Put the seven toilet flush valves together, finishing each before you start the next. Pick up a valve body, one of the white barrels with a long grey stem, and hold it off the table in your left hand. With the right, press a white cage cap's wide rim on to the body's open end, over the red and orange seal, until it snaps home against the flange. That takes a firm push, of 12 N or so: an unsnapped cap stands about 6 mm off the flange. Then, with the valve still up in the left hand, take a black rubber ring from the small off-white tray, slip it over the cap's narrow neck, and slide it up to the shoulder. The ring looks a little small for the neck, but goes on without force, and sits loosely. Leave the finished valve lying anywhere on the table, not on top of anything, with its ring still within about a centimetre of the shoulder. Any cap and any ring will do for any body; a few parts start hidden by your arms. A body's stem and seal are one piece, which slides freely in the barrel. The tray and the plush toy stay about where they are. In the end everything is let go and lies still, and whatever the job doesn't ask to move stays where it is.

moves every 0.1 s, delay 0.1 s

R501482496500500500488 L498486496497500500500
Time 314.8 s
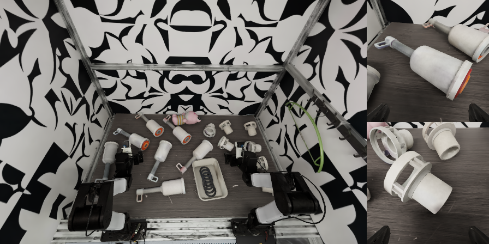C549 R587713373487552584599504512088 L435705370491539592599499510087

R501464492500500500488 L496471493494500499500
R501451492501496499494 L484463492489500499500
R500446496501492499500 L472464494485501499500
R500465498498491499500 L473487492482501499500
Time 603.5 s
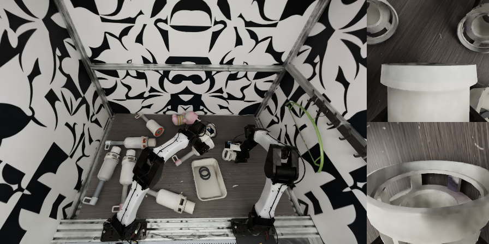C549 R592720368474596499518506598075 L542704376552582524548495413072

R490491505510497530500 L479449489519523499490
R490494505509497530500 L474457486519524499490
R490500504508497531500 L473459485520524498490
R490505502507498531500 L473463484521525496490
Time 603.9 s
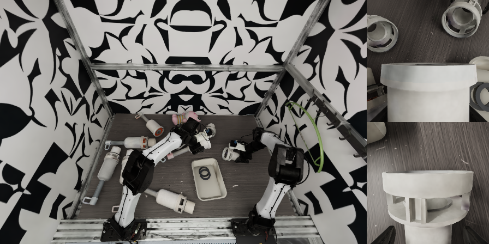C549 R591718369450586506517503599075 L534695372554580524529509405072

R491506502507498532500 L473466484522525495490
R492500502506498524500 L474470485522525495490
R493495503506499516500 L475473485523525495490
R494491503505499509500 L476476485523526495490
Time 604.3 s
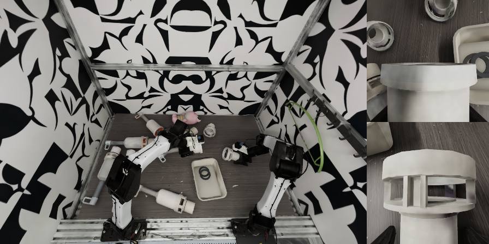C549 R590722368431572508515504599075 L523693366559577524508523403072

R495490502504499507500 L476478484523526495490
R497492502503500505500 L476479484523526495490
R498493501502500504500 L476480483523526495490
R499494501501500503500 L487479488518521494490
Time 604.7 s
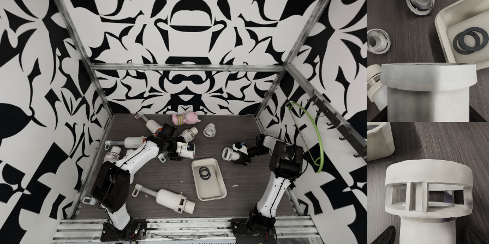C549 R589721369427568509514502599075 L512693360563574523488539409072

R500496500 L489479489517520494490
R501497500 L490479489516518494490
R501498501 L486482487515517495490
R501499501 L491481490512513495490
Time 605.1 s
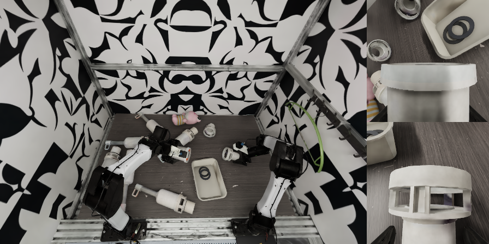C549 R589720369426566509514502599075 L506693357568571521473550418072

L495479492510513495490
L496480491508512495490
L494482490507511495490
L493482489506509495490
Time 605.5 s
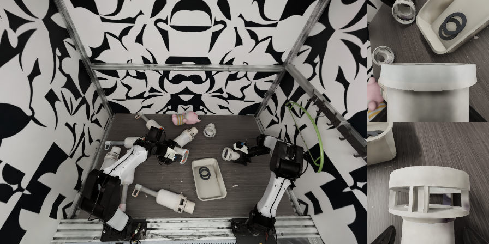C549 R589720369426566510514502599075 L502692356570568521466557425072

L494483488506509496490
L495483488505509496490
L495484489504508496490
L496485490503507495490
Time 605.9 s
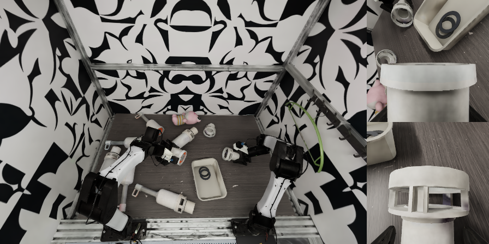C549 R589720369426566510514502599075 L500691354571567520461561431072

L499486491502505495490
L501486492501504495490
L502485493500503495490
L502485494500503495490
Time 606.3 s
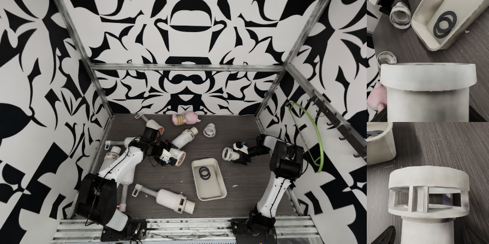C549 R589720369426566510514502599075 L498691354572567519459563434072

L502485494500503495490
L502486496500502496490
L502489498501501497490
L501493500
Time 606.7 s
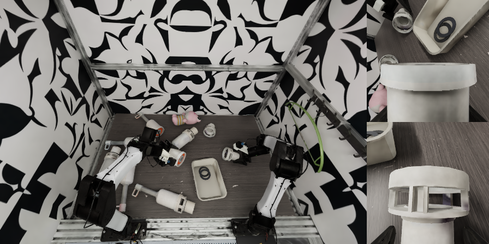C549 R589720369426566510514502599075 L499689352574565518460563434072

L501495502
L500497503
L500498503
L500498502
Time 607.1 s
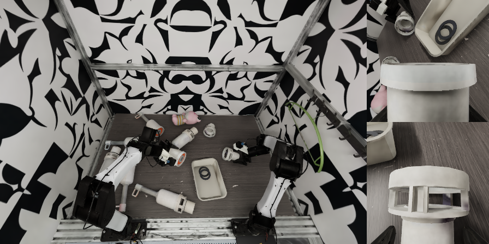C549 R589720369426566510514502599075 L499687352575564517460564435072

hold
hold
hold
R500500500500500500463
R500500500500500500463
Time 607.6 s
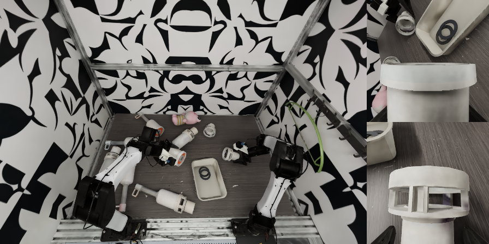C549 R589720369426566510514502599067 L499687352575564518461565435072

R500500500500500500480
R500500500500500500488
R500500500500500500488
R500500500500500500488
R498482501500501499490
R495464502499503497490
R481445501497506493490
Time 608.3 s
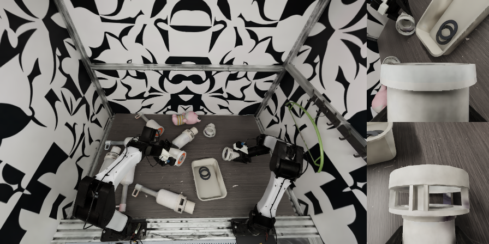C549 R589719369426567509515502599051 L499687352575564518461564434072

R468431499497509489490
R452431491495510487490
R447439484493512487490
R448453476490515487490
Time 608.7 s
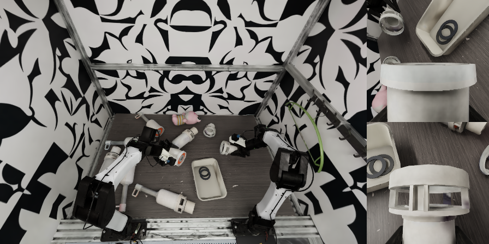C549 R579699369435575513519499598051 L499687352575564518461565434072

R450463471489517486490
R458473471490517487490
R466479473492516489490
R473483476493516490490
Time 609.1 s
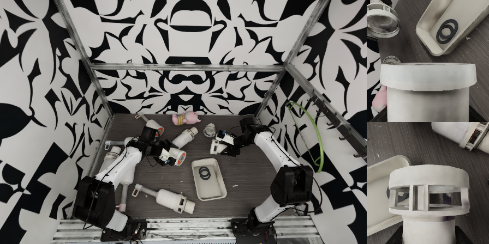C549 R561686360446584512527503596051 L499687352575564518461565435072

R482488484496513492490
R480486483498512492490
R477483483499511492490
R471478479501511492490
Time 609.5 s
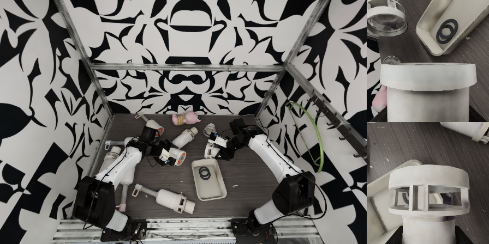C549 R553685353457590509536508593051 L499687352575564518461565435072

R477479485502509494490
R479480484502511494490
R478482483502511493490
R472482479502511493490
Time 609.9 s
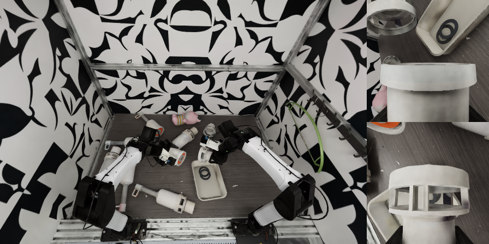C549 R545681345465593509542507591051 L499687352575564518461565435072

R477484483502509495490
R478488485502511495490
R479492487501511494490
R476495487501510494490
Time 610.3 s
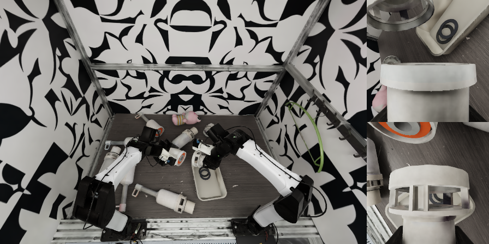C549 R537677337473596509547505588051 L499687352575564518461565435072

R476498488501509495490
R484500494501509496490
R486499502502507497490
R486498508502506499490
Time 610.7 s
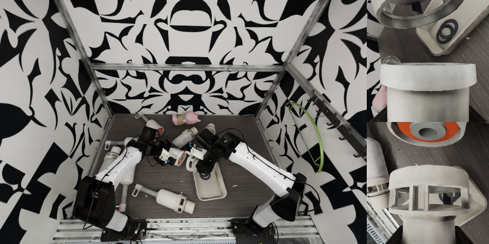C549 R530677331480598508551503586051 L499687352575564518461565435072

R484499509503504499490
R484500508503503500490
R485500506503502500490
R485499507503502500490
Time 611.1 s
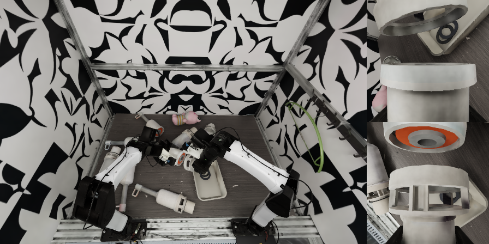C549 R527677332482598508554503584051 L499687352575564518461565435072

R485499507503502500490
R486499507503502501490
R489499506503501501490
R492498506503501501490
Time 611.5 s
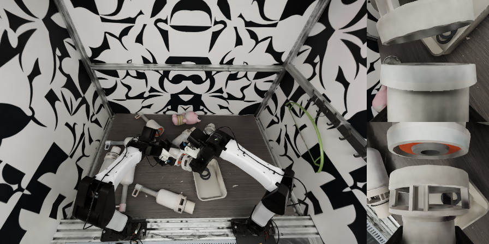C549 R525678333484598508555502583051 L499687352575564518461565435072

R492498506503501501490
R492499505503501502490
R493499505503500502490
R493499505503500502490
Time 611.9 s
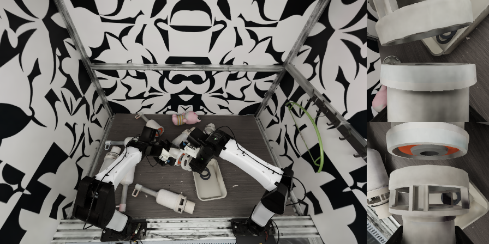C549 R525678333484598508556502583051 L499687352575564518461565435072

R493499505503500502490
R493499505503500502490
R494499504
R497499503
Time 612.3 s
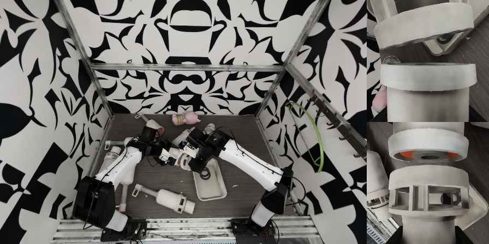C549 R524677333483598510556501583051 L499687352575564518461565435072

R498499502
hold
hold
hold
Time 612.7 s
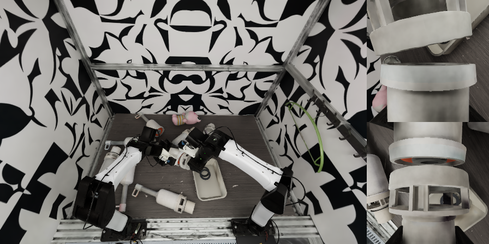C549 R523677334482598511556501583051 L499687352575564518461565435072

L503500499
L506500497
L507500496
L507500495
L505502496
L504504496
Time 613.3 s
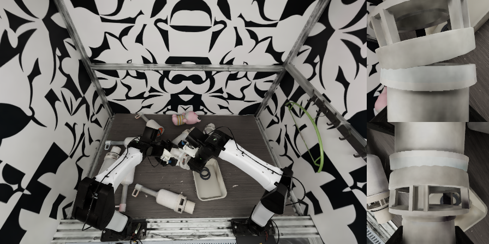C549 R523677334482598511556501583051 L501685351575563519461566436072

R501503499 L503505497
R500506500501500501490 L501506497
R500510500 L499506497
R501514499 L499506498
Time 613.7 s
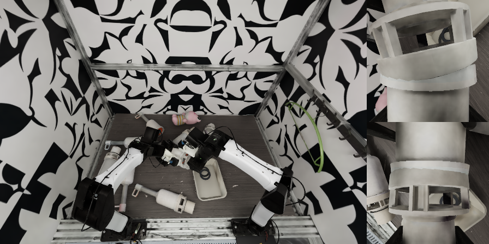C549 R522678335482598512556500583051 L502685351575564519461565435072

R502512498 L501504497
R502510497501500502490 L503500496498501497490
R502510497502500503490 L503499496498502497490
R502510498503500506490 L504497497499502497490
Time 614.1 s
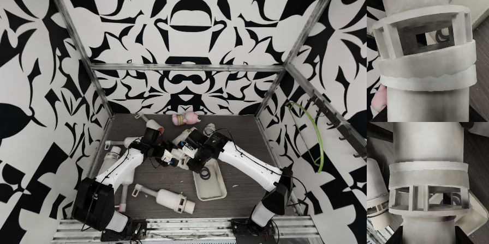C549 R522680335480597514556500583051 L501688351572566520460564434072

R501510499505501508490 L504496497500502497490
R500510499505501509490 L504496497500502497490
R499510499506501510490 L503496498500502497490
R499510500507501511490 L503496498500502498490
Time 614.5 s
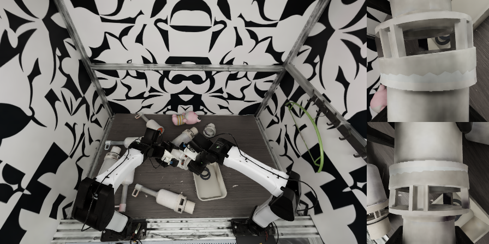C549 R521682335472594520556500583051 L501688351573566519460564434072

R497506502504501514490 L504496497500502498490
R495502503501502517490 L505496495499503497490
R492497504495501518490 L507496493499504497490
R489492506491501519490 L509496491498505496490
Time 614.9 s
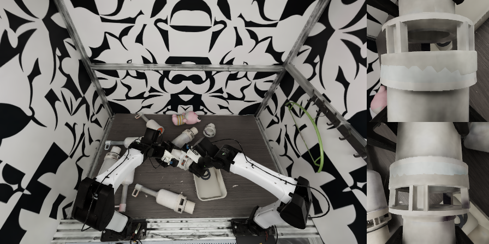C549 R521683335462589523557503582051 L502687350574565519461564434072

R489492506493501515490 L508496491498504497490
R488493506497500512490 L508497491498504497490
R489494506500500509490 L507498490497504498490
R489494506502499508490 L507498490497504498490
